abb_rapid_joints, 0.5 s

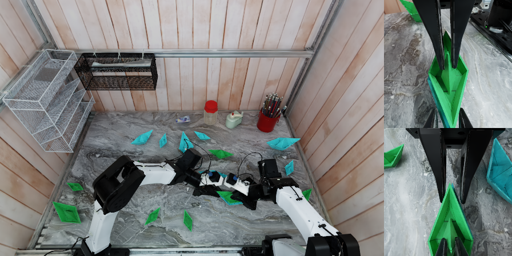R joints 4 64 34 -42 -36 -60, 201 -190 86, 20 62 -76, 94 -33 -3, 11. L joints -46 121 71 1 54 42, 224 -130 64, -33 -84 -44, -93 36 1, 19. Camera -141 -28 901, 65 0 -76, -1 -100 -1
T_ROB_R: MoveAbsJ [4.2,63.6,33.6,-41.8,-35.5,-59.8], vmax, fine, tool0;
T_ROB_R: g_MoveTo 10.6;
T_ROB_L: MoveAbsJ [-46.1,120.9,70.7,1.1,53.9,42.4], vmax, fine, tool0;
T_ROB_L: g_MoveTo 18.8;

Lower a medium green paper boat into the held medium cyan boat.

T_ROB_R: MoveAbsJ [2.8,62.8,33.8,-42.6,-36.4,-61.3], vmax, fine, tool0;
T_ROB_R: g_MoveTo 21.7;
T_ROB_L: MoveAbsJ [-46.1,120.9,70.7,1.3,53.9,42.4], vmax, fine, tool0;
T_ROB_L: g_MoveTo 16.2;
